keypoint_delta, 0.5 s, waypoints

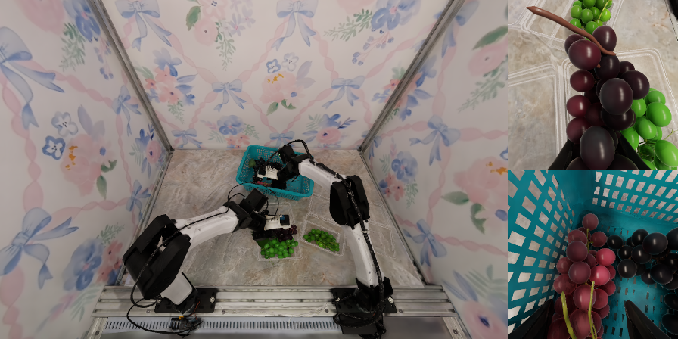R 76 757 517, -57 82 7, 6 -5 100, 67. L 81 717 265, 65 76 -3, -7 2 -100, 33. Camera 797, 0 78 63, 100 0 0

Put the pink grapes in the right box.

R496514501506501542502505459 L500512505492504464494506533
